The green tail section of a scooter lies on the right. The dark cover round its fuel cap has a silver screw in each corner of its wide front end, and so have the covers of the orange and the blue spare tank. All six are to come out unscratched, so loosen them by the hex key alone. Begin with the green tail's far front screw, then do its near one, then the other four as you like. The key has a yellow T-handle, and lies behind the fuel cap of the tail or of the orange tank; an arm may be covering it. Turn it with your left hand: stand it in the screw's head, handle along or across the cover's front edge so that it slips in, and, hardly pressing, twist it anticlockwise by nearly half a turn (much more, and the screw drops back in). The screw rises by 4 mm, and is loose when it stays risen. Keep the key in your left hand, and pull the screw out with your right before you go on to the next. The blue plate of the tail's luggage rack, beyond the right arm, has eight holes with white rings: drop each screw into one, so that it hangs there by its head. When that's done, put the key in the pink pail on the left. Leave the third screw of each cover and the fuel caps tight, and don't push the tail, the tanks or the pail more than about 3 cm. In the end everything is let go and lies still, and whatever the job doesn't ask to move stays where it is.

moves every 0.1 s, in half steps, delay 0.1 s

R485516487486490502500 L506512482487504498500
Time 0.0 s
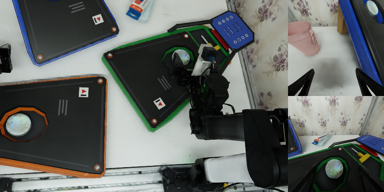C566 R568657351495523597600503505096 L421664346500548588600498502096

R470530473472480502500 L511526464474506496500
R472502475462472497460 L532460476493518493500
R480472483459468492460 L550386496518530488500
R526464512437474474460 L563332508547544492460
R562484527410478457471 L569314510564552500460
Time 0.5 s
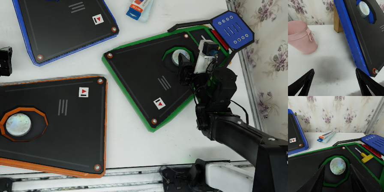C566 R567648351485534593599501515049 L426653344510545589599494492078

R588534532373474440480 L584366489565568510460
R598570524344466432494 L595406477566580518477
R590588518330454439500 L606448463564590527486
R585582515321444447500 L614466454564596534500
R571578529346448460500 L616496445549598535500
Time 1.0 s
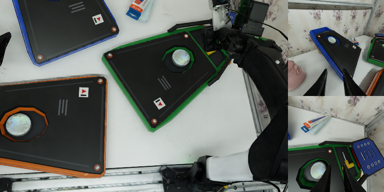C566 R580647368493577563595486528029 L440639342544518588589507454034

R558576539371452474500 L614520434536598536500
R541578512398462483500 L600510444542584548500
R523578472424474492500 L590488461555572557500
R506558423441484497500 L579472476565558571500
R497520412457490501500 L569478483564548583500
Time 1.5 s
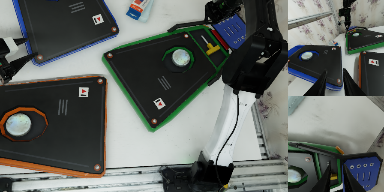C566 R589662383499599513586495551029 L459639335579517559545547425034

R498494444477494501500 L567490462557548595500
R500490463486496499500 L566500446553548605500
R501490471490496500500 L560510427547548613500
R502490474490498500500 L553520417542544619500
R500490476490498500500 L543512427542536609500
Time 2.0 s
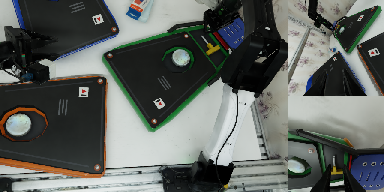C566 R589662379498600506585498553029 L474630329579540546490583445034

R502490480493498500500 L535496441544528596500
R504490488 L528486458538522564500
R502494494 L527478465531520539500
R501494498 L511486481516512522500
R499494502 L501488488509506511500
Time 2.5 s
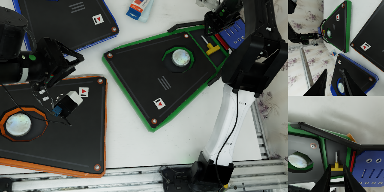C566 R589661376498600502584501554029 L486627319567560544445580474034

R499494504 L496490495505502506500
R499494504 L496492495
R499494504 L499490494
L499488494
L501488496
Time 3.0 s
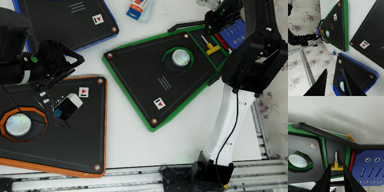C566 R589661376498600502584500554029 L486627319565562545442578477034

L501488496
L500494497
hold
hold
hold
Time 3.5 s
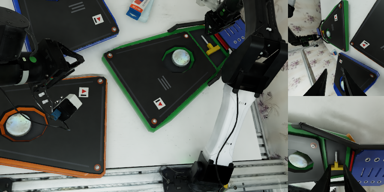C566 R589661376498600502584500554029 L486625318565561545442578478034

R500506517507500500500
R501512533516500499500
R499526529513500499500
R498540516506498499500
R496544499499498502500
R497542488493498503500
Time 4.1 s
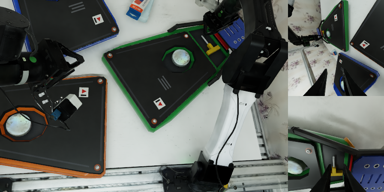C566 R590666379499600505584498554029 L486625318565561545442578478034

R497530488
R496518495
R497512498
R497508498
R497506498
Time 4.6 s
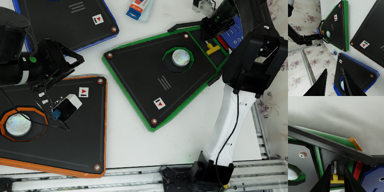C566 R589670377498600503584500555029 L486625318565561545442578478034

R497506498
R496506495
R495504496
R497504498
R497502498
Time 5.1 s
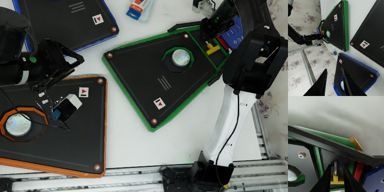C566 R589670377498600503584500555029 L486625318565561545442578478034

R497502498
R497502498
hold
hold
hold
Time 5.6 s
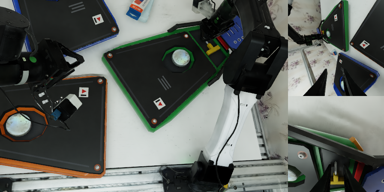C566 R589670377498600503584500555029 L486625318565561545442578478034

hold
hold
hold
R500500500497500500471
R500500500498500499471
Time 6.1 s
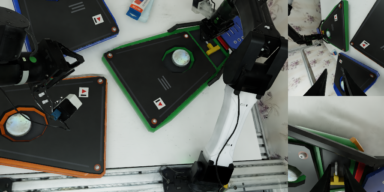C566 R589670377498600503583500555012 L486625318565561545442578478034

R501500498498500499489
hold
hold
hold
R501502496496500499497
R500502490
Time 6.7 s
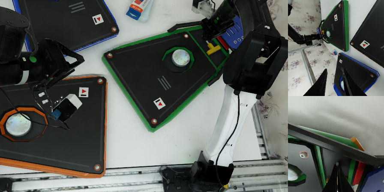C566 R589670377498600503583500555004 L486625318565561545442578478034

R498500476487500501497
R496500460482500502497
R492480457479500505497
R488464459481502506497
R467444481492508511497
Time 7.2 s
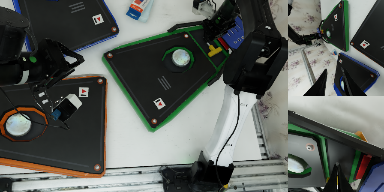C566 R588665373497600498583504555004 L486625318565561545442578478034

R446442493498516516497
R402454499498534523497
R367462500496550529497
R335472487485566534497
R320468476479578536497
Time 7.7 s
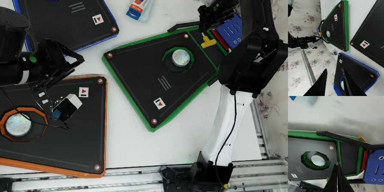C566 R575656374487599500590511543004 L486625318565561545442578478034

R319462460473588537497
R320458449469592537497
R326458436461594536497 L502498501
R328460438460596535497 L503496502
R335464428453594535497 L505494506503500500500
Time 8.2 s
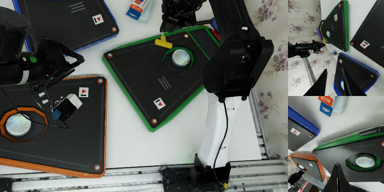C566 R537649362465594494594534490004 L486625318565561545442578478034

R339464419448592534497 L506494509504498498500
R351466405442590529497 L509502509
R363466396437590526497 L513508509
R391474392435584515497 L515518506499500502500
R415482392436578506497 L515526506
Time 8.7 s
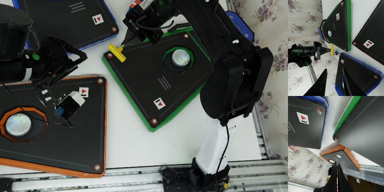C566 R512644343449585485573533440004 L488625319566560545443579479034

R446490417447562499497 L509526504495498504500
R467498439456550496497 L506522502495498504500
R484502471474534496497 L500516500
R491506486482522497497 L498512499
R492506494491512499497 L498508499
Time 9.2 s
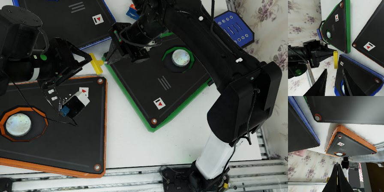C566 R504641328445581480549512414004 L490627320566561543442578478034

R494504495494506501497 L498508499
R494504495 L498508499
R494504495 L498508499
R495504494 L496508499
R496504495 L496508499
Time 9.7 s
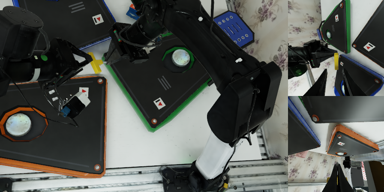C566 R503642328444580479547510412004 L490627320566561544442578478034

L496508499
L497508498
L497508498
L498506499
hold
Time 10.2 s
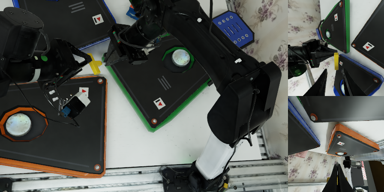C566 R503642328444580479547510412004 L489628320565562544441578477034

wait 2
L507494507505500496500
L514486518510498493500
L524498525509498491500
L531508529506498492500
L532528528501498496500
L531534525498498499500
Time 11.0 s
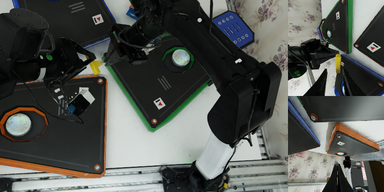C566 R503642328444580479547510412004 L492630323566560545443579478034

L529530518497500500500
L525526513497500500500
L519512511
L515502511
L511496508
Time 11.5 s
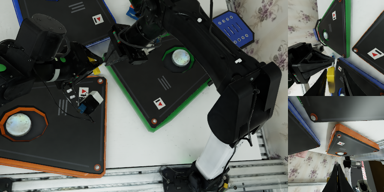C566 R503642328444580479547510412004 L496638325565563543441577475034

L509496509
L508496506
L508500506
L506500505
L505500506
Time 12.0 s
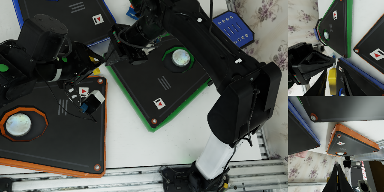C566 R503642328444580479547510412004 L497637325565562543442578476034

L504500505500500500465
L504500505500500500465
L502500504500500500486
L500502503500500500489
L502502504500500500489
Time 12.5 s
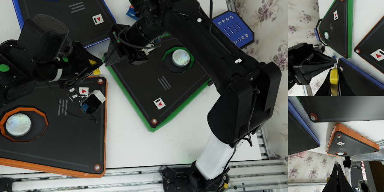C566 R503642328444580479547510412004 L498637325566562543442578476011

L500502503500500500489
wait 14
R497498500500500500525
R497498500500500500525
R499498502500500500518
R501502506 L500490500
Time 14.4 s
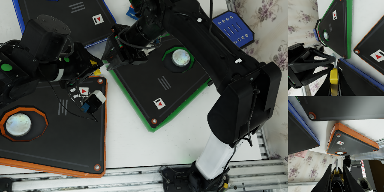C566 R503642327443579478547509412027 L498639326565563543442578475011

R503502507 L500488500
R503502507 L500488500
R506504499499500494500 L500488500
R511506491496500492500 L500488500
R524500478488500489500 L500488500
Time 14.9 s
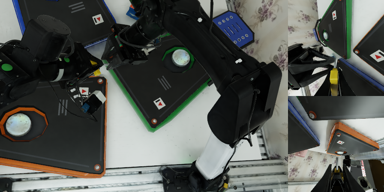C566 R503641327443579478547509412027 L498639326565563542442577475011

R536496467482500484500 L501488498
R552482479487498483500 L483512493493496510490
R566472494496494482500 L465536484485492521490
R593480525516476482500 L463546500484482533490
R615494546528460481500 L468546517484476540490
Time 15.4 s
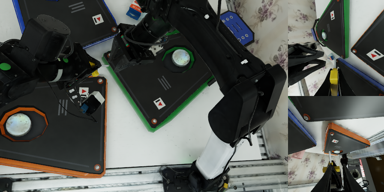C566 R510635325449582475550505413027 L495641324560568542438573471011

R633524554541434478500 L500546534471474553490
R642550556548412475500 L526562539453474565490
R648564555551398467500 L542578530436474572490
R649564561555390461500 L534590515424472578490
R652562566552390451500 L529580511439476560490
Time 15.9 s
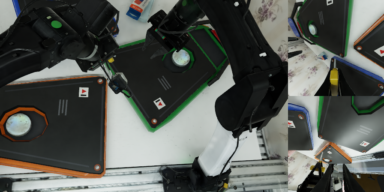C566 R535638338468594486582520447027 L508642339532589532426545450011

R654560570551392443500 L525566510459480540490
R633550544538404451500 L492554487472488529490
R612538516528414461500 L479538478479492522490
R578520495516434475500 L473536473482496519490
R554510487509450484500 L481536479487498515490
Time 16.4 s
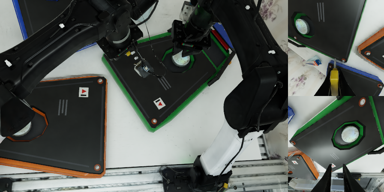C566 R557647342496600495600504501027 L513646342519596522426529439011

R534506495506468492500 L488540486488500513490
R521510498502482494500 L491540489489500512490
R516510499501492496500 L493538490490500510490
R513508499501496496500 L496524492495502506490
R513508499 L498508496
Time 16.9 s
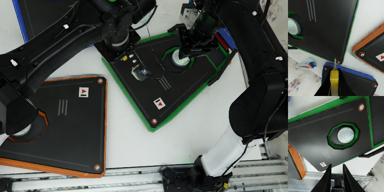C566 R560647342498600497599502514027 L512650341515597518426523437011

R513508499
R510506500 L502496501
R507502500 L502496501
L502494501
L502494501
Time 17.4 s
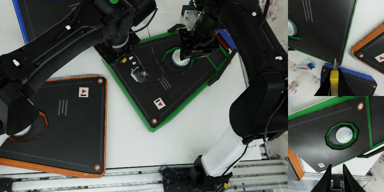C566 R561648342500600497599500515027 L511651340513598517425521437011

L502494501
L502494501
L500494500
L500494500
L500494500
L500492500
L500492500
L500494500
L500494500
L500492500
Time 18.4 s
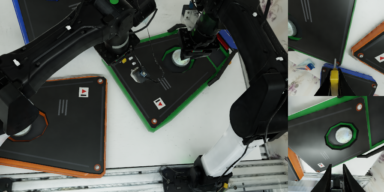C566 R561648342500600497599500515027 L511652340513598517425521437011

L500492500
L500494500
L500494500
hold
hold
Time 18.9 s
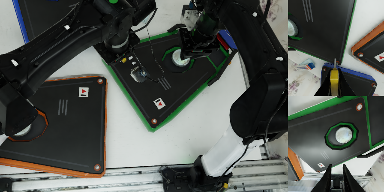C566 R561648342500600497599500515027 L511651340514598517425522438011

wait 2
L489504502495502504490
L475508504493504507490
L472510522495510506490
L471524536495512506490
L470532548498512506490
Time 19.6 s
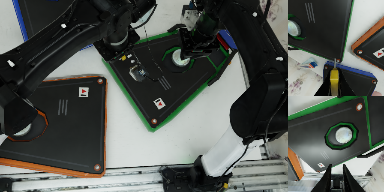C566 R561648342500600497599500515027 L510646342515597519422524442011

L470546548497512508490
L476554527491510509490
L487548515493508507490
L493542507492504504490
L495542504492502504490
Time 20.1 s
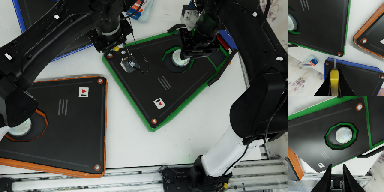C566 R561648342500600497599500515027 L506648347514597520419522446011

L494538505493500503490
L495530506494500501490
L494524508
L494518508
L491518506
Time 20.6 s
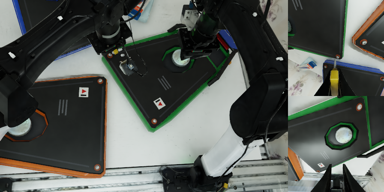C566 R561648342500600497599500515027 L506652347513597519418521447011

L489520502494498501490
L490512503494498501490
L492502504
L494500505
L492506504
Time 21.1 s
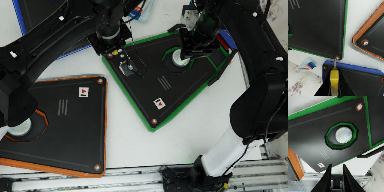C566 R561648342500600497599500515027 L506653347512598518418520447011

L490510503
L492512501
L496514499
L500514497
L501514496
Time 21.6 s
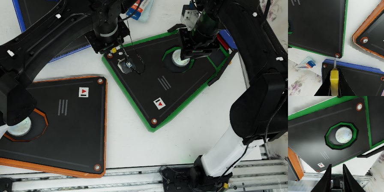C566 R561648342500600497599500515027 L505652348512598518418520446011

L501512498
L501512498
L500512500
L500508500
L500504500
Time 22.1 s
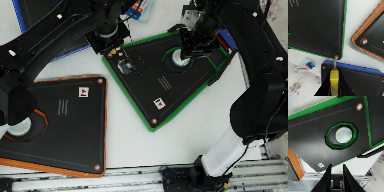C566 R561648342500600497599500515027 L505654348512598516418519446011

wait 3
L495500504
L491500506500496500490
L491502506
L492504504
L496504502
L499500504500498500490
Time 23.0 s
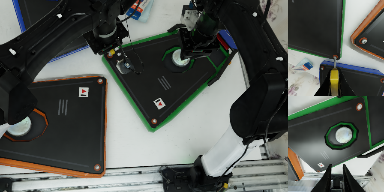C566 R561648342500600497599500515027 L504655348511598515418518445011

L499500504
L500504503
L499506502500500500490
L499510502497500500490
L497506500
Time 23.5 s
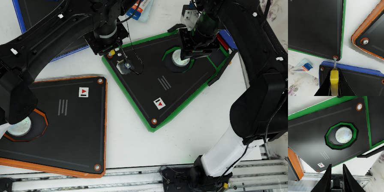C566 R561648342500600497599500515027 L504656348511598515418518445011

L497504500
L497504500
L497504500
L497504500
L497504500
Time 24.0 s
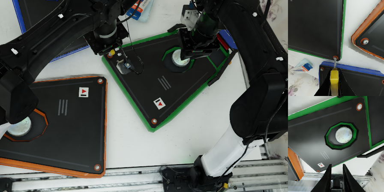C566 R561648342500600497599500515027 L504656348511598515418518445011

L497504500
L497504500
L497504500
L497504500
L497504500
L497504500
L498504499
L497504500
L497504500
L497504500
L497504500
L497504500
L498504499
L497504500
L500504500
L497504500
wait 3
L498504499497488500490
L497504498496476499490
L497504498492444494490
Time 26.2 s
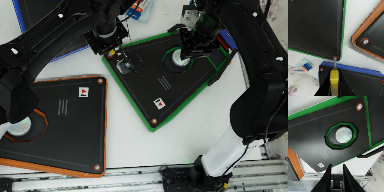C566 R561648342500600497599500515027 L504656348512598514419518444011

L495504496487418491490
L494502495482384487490
L495502494480362483490
L495500494478346482490
L495498494478340479490
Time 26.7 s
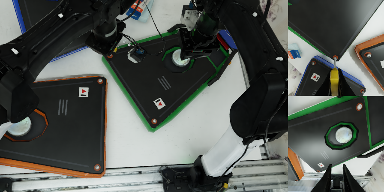C566 R561648342500600497599500515027 L503656348512598514462517409011

L503496502479336475490
L509492511482336470490
L504492505481334472490
L497494498479334475490
L493496493479336478490
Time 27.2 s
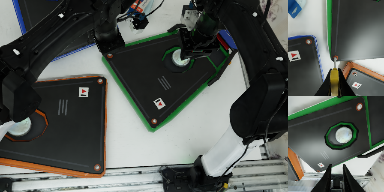C566 R561648342500600497599500515027 L504656348513598513554504416011

L491500489478338479490
L502496501484364478490
L514492515492388474490
L511484513498428482490
L509478509505460486490
